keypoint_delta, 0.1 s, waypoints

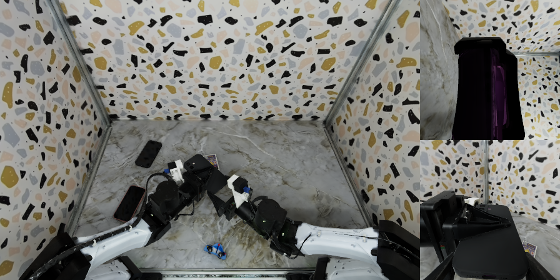R 39 649 367, -70 2 71, 71 0 70, 74. L 7 646 422, 67 2 75, 1 -100 2, 9. Camera 889, 1 76 65, 100 -1 0

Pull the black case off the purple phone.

R507486495506500503490501491 L502500498511509490511491491
